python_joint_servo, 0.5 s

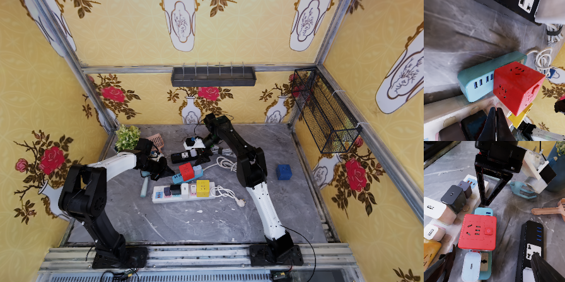R joints 26 145 139 -78 -51 -88, 399 33 141, -27 73 -63, 90 42 9, 87. L joints -10 103 63 -33 39 -39, 341 134 86, 11 -66 -74, 33 -68 65, 0. Camera -134 -62 882, 65 0 -76, -1 -100 -1
right.servo_j([0.454, 2.533, 2.422, -1.354, -0.886, -1.545])
right.gripper.move(0.087)
left.servo_j([-0.183, 1.801, 1.107, -0.581, 0.688, -0.672])
left.gripper.move(0.000)

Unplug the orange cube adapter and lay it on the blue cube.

right.servo_j([0.463, 2.561, 2.406, -1.416, -0.908, -1.540])
right.gripper.move(0.088)
